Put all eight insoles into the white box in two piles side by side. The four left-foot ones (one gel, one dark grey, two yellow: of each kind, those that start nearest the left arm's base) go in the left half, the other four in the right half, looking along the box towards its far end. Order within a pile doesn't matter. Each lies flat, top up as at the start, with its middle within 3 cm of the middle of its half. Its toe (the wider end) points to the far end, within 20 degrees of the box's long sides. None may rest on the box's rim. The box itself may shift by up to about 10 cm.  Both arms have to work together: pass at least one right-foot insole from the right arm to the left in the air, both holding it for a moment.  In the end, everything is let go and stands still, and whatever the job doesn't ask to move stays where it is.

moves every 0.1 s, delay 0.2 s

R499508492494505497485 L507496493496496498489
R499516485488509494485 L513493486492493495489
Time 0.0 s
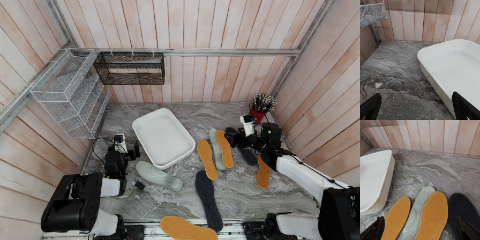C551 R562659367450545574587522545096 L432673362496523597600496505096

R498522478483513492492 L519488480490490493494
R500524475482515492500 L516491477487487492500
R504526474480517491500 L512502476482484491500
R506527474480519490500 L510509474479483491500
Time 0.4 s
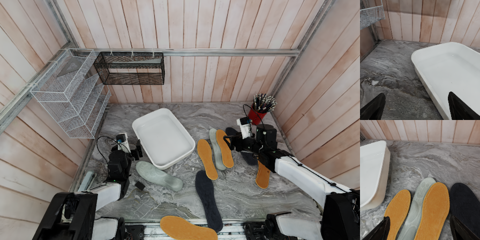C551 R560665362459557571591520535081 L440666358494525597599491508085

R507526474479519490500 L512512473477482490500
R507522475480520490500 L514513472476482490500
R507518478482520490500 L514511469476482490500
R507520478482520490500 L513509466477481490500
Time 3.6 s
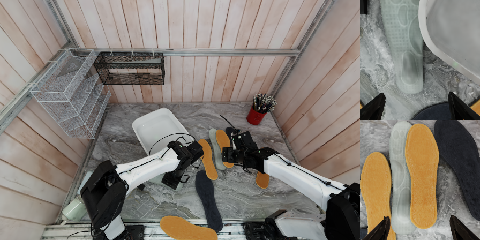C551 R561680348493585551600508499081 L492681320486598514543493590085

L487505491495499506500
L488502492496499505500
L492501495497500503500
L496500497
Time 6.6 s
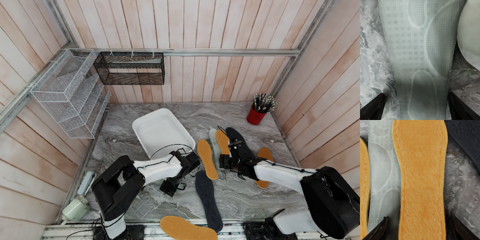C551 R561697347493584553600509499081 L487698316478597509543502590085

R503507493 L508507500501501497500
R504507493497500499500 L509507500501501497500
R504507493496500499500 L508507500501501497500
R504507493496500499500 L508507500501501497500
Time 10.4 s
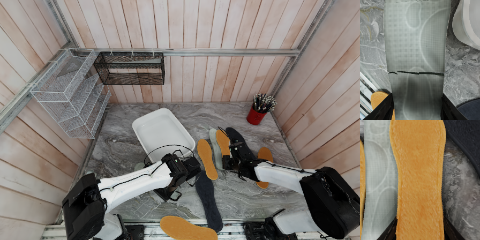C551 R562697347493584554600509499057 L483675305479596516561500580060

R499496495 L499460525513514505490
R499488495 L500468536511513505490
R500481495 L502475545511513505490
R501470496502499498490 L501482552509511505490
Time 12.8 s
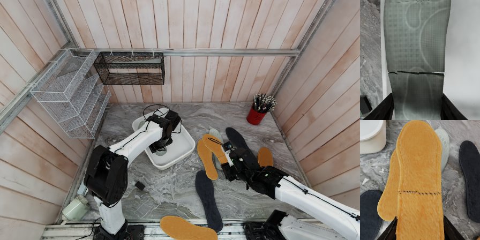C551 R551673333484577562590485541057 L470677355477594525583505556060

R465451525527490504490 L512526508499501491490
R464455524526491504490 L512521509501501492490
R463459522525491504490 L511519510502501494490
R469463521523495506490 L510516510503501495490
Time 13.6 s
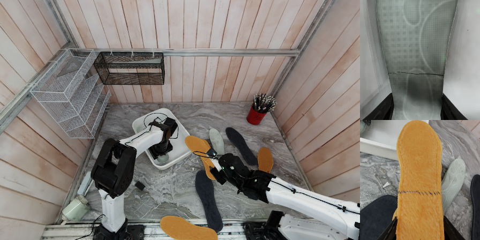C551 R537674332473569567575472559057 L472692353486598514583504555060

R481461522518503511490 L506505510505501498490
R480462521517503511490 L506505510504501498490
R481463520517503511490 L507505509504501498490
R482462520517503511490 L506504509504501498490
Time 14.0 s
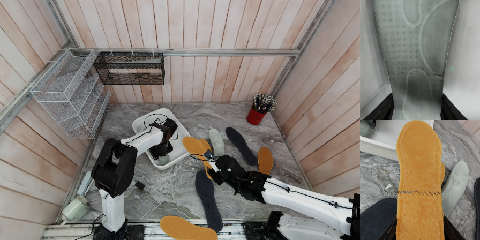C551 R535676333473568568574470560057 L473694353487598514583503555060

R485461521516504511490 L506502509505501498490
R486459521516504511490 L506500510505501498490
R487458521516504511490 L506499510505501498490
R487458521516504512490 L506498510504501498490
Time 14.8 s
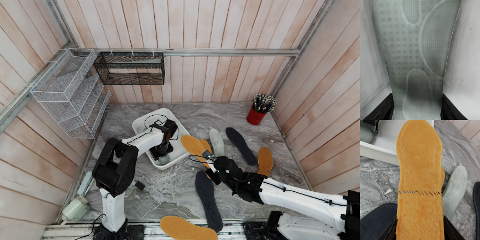C551 R533674334472564572575468558057 L473695354488598516583502555060

R491474510508501508490 L502499502
R493483506505500506490
R496492503502500504490
R498498501
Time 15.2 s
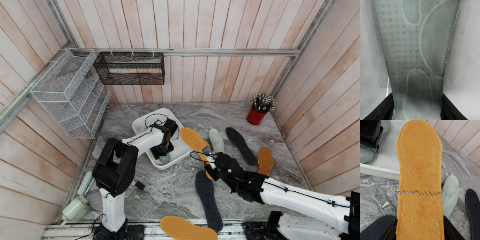C551 R531667338470555578578468553057 L474695355489598518584500555060

hold
R500502499
R500502499
R500502499
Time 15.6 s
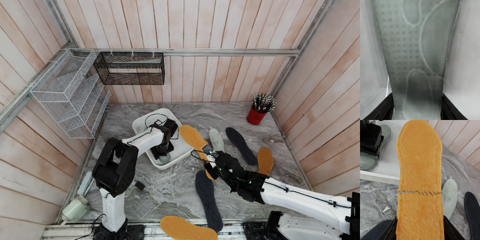C551 R530666338469554578579469553057 L474695355489598518584500554060

R500502499
R500502499
R500502499
R500502499
R501502499
R501502500
R501502500 L500499500500500500514
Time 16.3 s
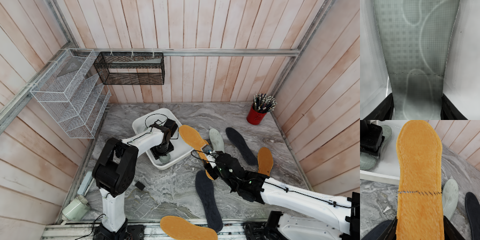C551 R530666338468554578579469553057 L474695355489598518584500554060

R501502500 L500499500500500501512
L500499500500500501511
hold
R501502499 L498502498
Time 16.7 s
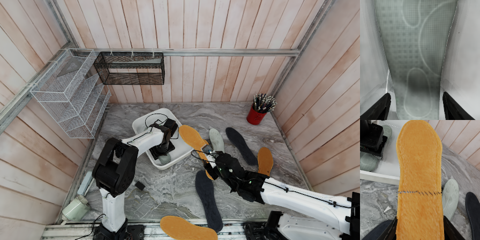C551 R530666338468554578579470554057 L475695356490598518584499554071

L498502498
L499487497
L500473496501499500500
L502451499503499499500
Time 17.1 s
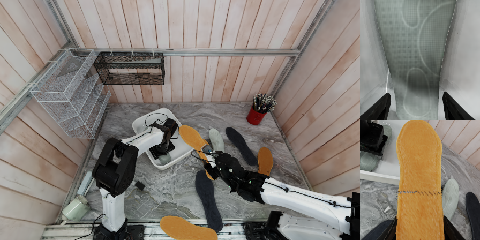C551 R530666338468555578579470554057 L474694355489598517584500554071

L503433501505499498500
L504419503507499497500
L503415500508499497500
L508422495506499497500
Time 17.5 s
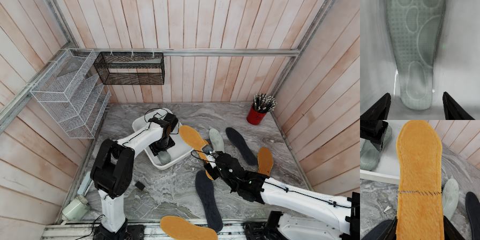C551 R530666338468555578579470554057 L476679358491597521584496554071

L514430492504499496500
L526451490502499494500
L535472489499499492500
L541492487496499491500
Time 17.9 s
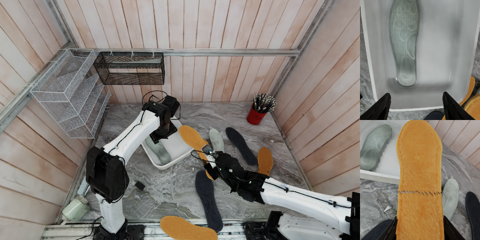C551 R530666338468555577579470554057 L481655361497595531583486553071

L531503490495498493500
L533503491496498492500
L537499492497497490500
L544497493499498488500
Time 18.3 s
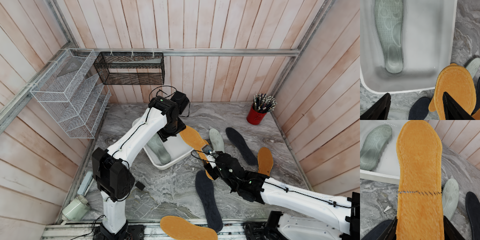C551 R530666338468555577579470554057 L491653357502596527583483554071

L538498493499499490500
L533499493498498491500
L529498496499498491500
L528498496499498491500
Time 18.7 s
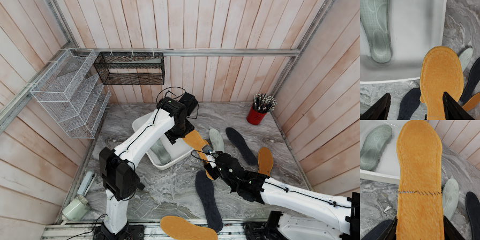C551 R530666338468555577579470554057 L501653355510596526581477554071

L525499494499499492500
L523498497499499493500
L521498498499499494500
L519498499500499494500
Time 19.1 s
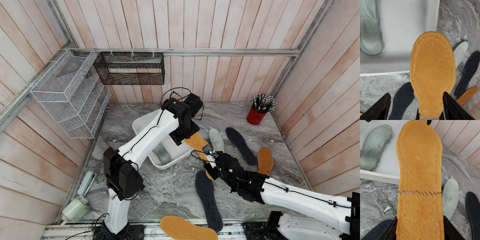C551 R530666338468555577579470554057 L507653353514596524579474555071

L517499497500499495500
L517499497500499495500
L517499497499499495500
L514499499500500495500
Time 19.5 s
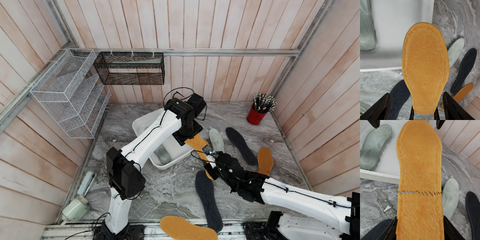C551 R530666338468555577579470554057 L510652352517596524578473556071

L511499500500500496500
L509499500500500497500
L508499500500500497500
L508499500500500497500
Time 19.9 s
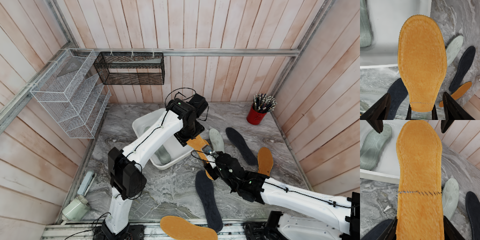C551 R530666338469555577579469554057 L512652352518596524578472556071

L508499500500500497500
L507500500
L505500500
L503500501
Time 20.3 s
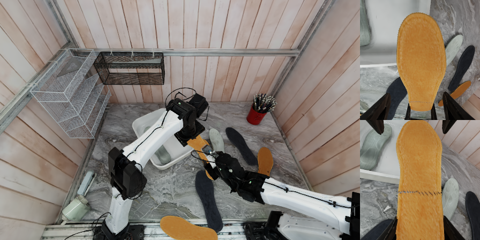C551 R530666338469555577579469554057 L513652352519595523578471556071

hold
hold
hold
hold
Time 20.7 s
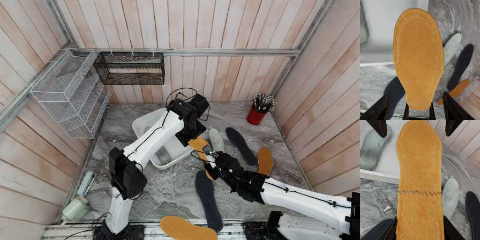C551 R530666338469555577579469554057 L514652352520595523577470556071

L507508496496503498524
L513515493493505496524
L514516493493506496513
L512518494494505497500
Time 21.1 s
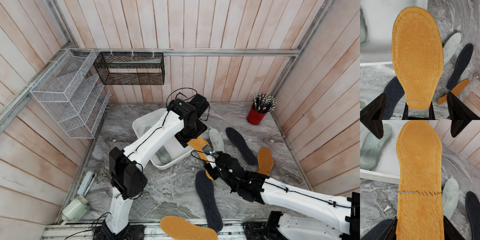C551 R530666338469555577579469554057 L515653352521595522577470556088

L509518495496504498500
L508518495497504499500
L507516496497504500500
L506514497498503500500
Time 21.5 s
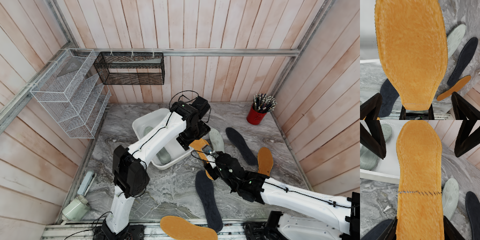C551 R530666338469555577579469554057 L518658351525595516578470556094

L504513498498503500500
L503513497499503500500
L503513497498503500500
L503512497498503500500
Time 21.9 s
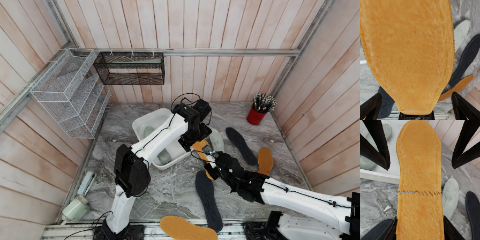C551 R530666338469555577579469554057 L520661351526595514578470555094

L502507497
L501506497
L499506497
L499505496
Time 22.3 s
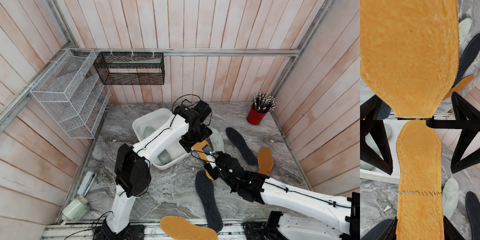C551 R530666338469555577579469554057 L521663351527595514578470555094

L498506496
L498505497
L499502498
hold
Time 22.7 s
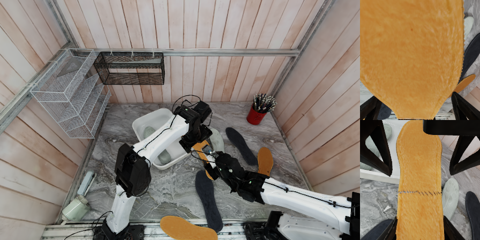C551 R530666338469555577579469554057 L521664350527596512579471554094

hold
L500499500500500500460
L500499500501500500460
L500499500501500500460
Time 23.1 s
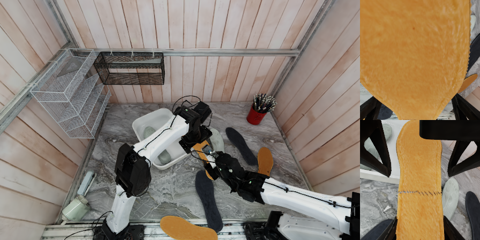C551 R530666338469555577579469554057 L521664350527596512579471553077

L500500500500500500460
L500500499500500500460
L500499500500499500460
hold
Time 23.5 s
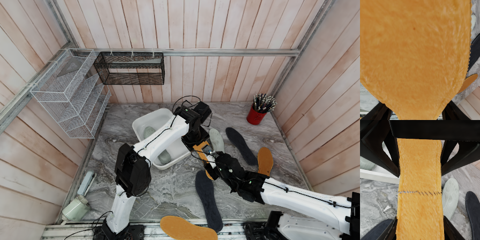C551 R530666338469555578579469553057 L521664350527596512580471553064

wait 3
R499500501500500500531
R500500501500500500531
R499500500500500500527
R499499500
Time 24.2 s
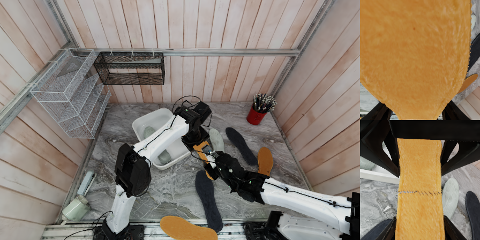C551 R530666338469555578579469553085 L521664350527596512580471553064

L499499501
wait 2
R509497491500500499500 L489498512502500500490
R518494482499501499500 L479496524
R527493474498501498500 L472494532504501500490
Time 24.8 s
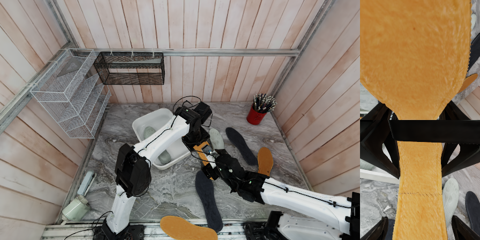C551 R530666338469555578579469553086 L522664349527596512579471553064

R523499477497501497500 L475494530504501500490
R523512495492503493500 L474496528504503501490
R524522511488506490500 L474497526503504501490
R525524521485507490500 L470497529503504501490
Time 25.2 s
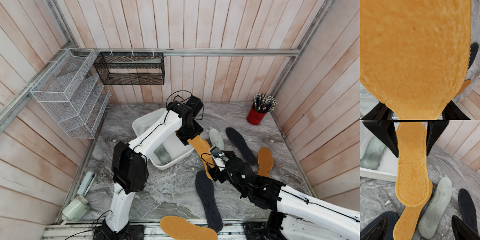C551 R536660332468553579580470552086 L513662359528595517578468554064

R516513518489504494500 L474498523502503501490
R513508518490502497500 L471498523503503502490
R515510521489501497500 L471498522503504502490
R521513527487503497500 L467496525503504502490
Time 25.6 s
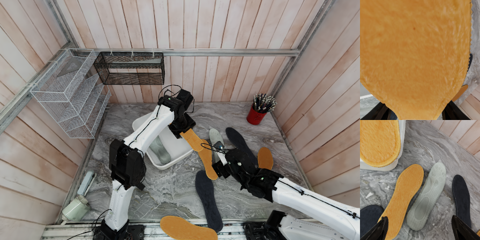C551 R545666339480564575583470547086 L505660367527594520578466553064

R514510520489501497500 L473498521503504501490
R513511516489500499500 L469499520502503501490
R516512517488500500500 L468500519502504502490
R523514522487502501500 L465498522503504502490
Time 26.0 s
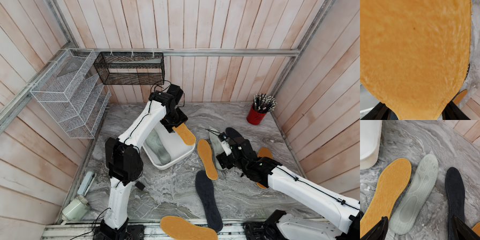C551 R552669347488571569586472544086 L496659374526594523579465551064

R517511516490501500500 L471499518503503501490
R516512514490500502500 L479513515499503502490
R520513514489501503500 L489528511496504503490
R527515519487503504500 L492539513493504504490
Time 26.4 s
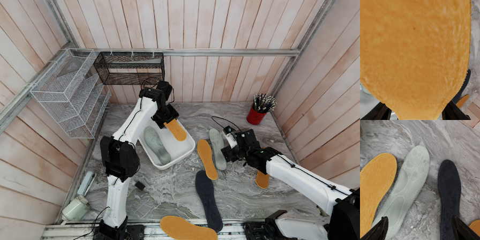C551 R560673354492577563588477541086 L486659380525594525579466551064

R531515519487504505500 L497546510491504504490
R528515515488502506500 L501545509492503503490
R528516512488502507500 L503543507492502503490
R517512507490500506500 L502529505494501502490
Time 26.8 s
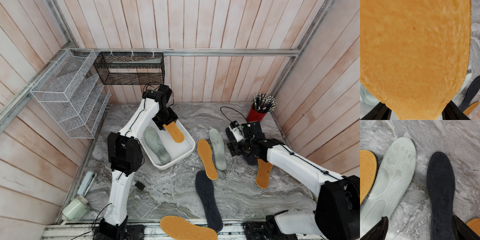C551 R572676361494583555593484534086 L486673383522596516582473551064

R517512506491500506500 L503526504495501502490
R517512505492499507500 L501523501495501502490
R519512505492500507500 L501523500495501502490
R520512505492501507500 L500523500494501502490
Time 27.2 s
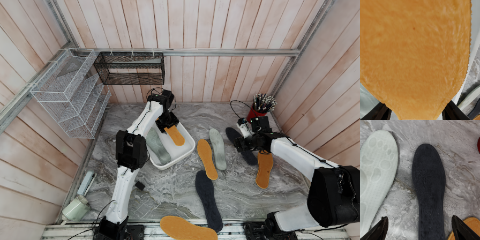C551 R580679365493587550595491530086 L487682385520597511582477552064

R511510503493499506500 L500520498495501502490
R503507500495497505500 L500517497495501502490
R497505498496496504500 L499515496496501501490
R495504497497496503500 L499515496496501501490
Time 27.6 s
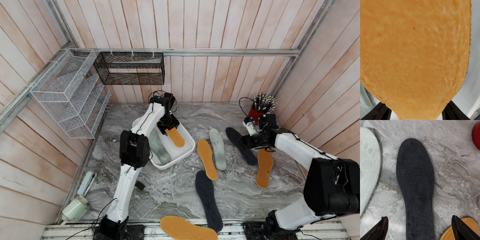C551 R588682367492588546597496526086 L487688386518598508583480553064

R495504497497497503500 L500515496496501501490
R496504498497497503500 L500517497496501501490
R496504498497498503500 L500518497496501501490
R497504498497498502500 L500517497496501501490
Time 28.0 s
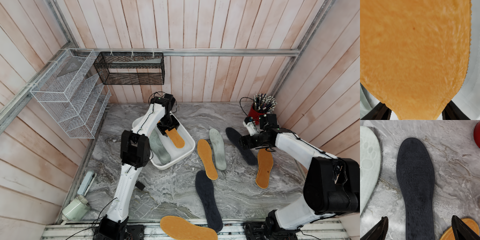C551 R587682367490588546596497527086 L487690386518598506583482553064

R498503498 L500511498
R500501499 L500507499
L501504499
L500503499
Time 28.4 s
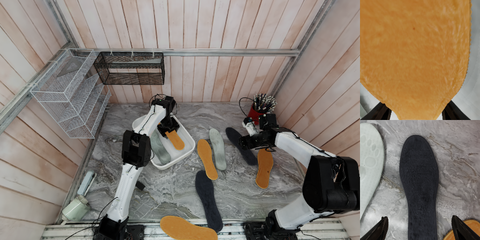C551 R586683366488589543596499529086 L487694385517599503583484554064

L500504498
L500504498
L500504498
L500503498
L500502498
